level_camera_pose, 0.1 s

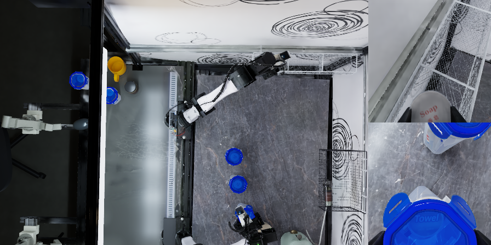R 279 1845 -422, -5 93 36, 86 -14 48, 85. L 373 1603 288, 70 63 32, 42 0 -91, 40. Camera 2016, -1 100 2, 100 1 0
R570961145495593536586486548085 L593901322570563532542500409040

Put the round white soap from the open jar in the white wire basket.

R569965144491593535587490549080 L594905323568566532543500410033
